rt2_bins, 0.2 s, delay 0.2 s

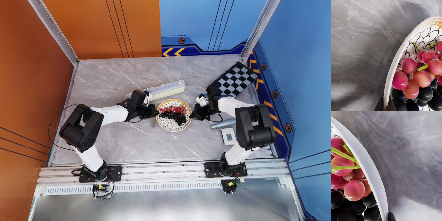R 280 -166 37, 8 60 -80, -16 -78 -61, 4. L 313 28 34, 26 -63 -73, -12 -77 62, 4. Camera -130 -19 900, 47 0 -88, -3 -100 -1

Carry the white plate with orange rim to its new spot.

0 128 128 128 127 128 127 255 127 127 129 128 128 128 255
